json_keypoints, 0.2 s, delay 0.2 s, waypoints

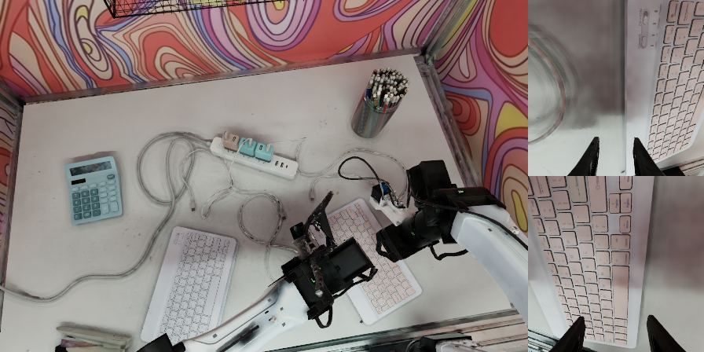R 226 -296 56, -6 15 -99, 30 -94 -16, 57. L 183 -151 37, 9 -33 -94, 27 -90 34, 31. Camera 149 -10 792, 35 -5 -94, -15 -99 0
{"right": {"points": [233.3, -313.7, 174.5, 214.4, -259.3, 62.3, 237.7, -331.9, 49.8]}, "left": {"points": [172.1, -111.6, 150.1, 189.9, -173.6, 45.8, 176.4, -127.8, 28.6]}}

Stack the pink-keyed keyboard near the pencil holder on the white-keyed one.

{"right": {"points": [234.2, -312.5, 174.6, 214.6, -259.0, 62.1, 237.6, -332.2, 50.0]}, "left": {"points": [173.6, -118.9, 163.5, 194.9, -188.0, 64.4, 181.3, -143.8, 43.6]}}
